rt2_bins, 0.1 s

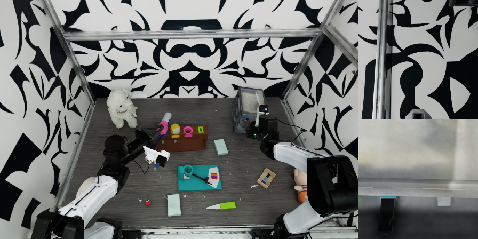R 447 -291 134, 83 -11 -55, -13 -99 0, 29. L 324 132 265, 66 -75 -1, 3 4 -100, 40. Camera -124 68 889, 63 -1 -78, -1 -100 0

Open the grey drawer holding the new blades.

0 122 129 128 128 128 128 255 128 128 128 128 128 128 255
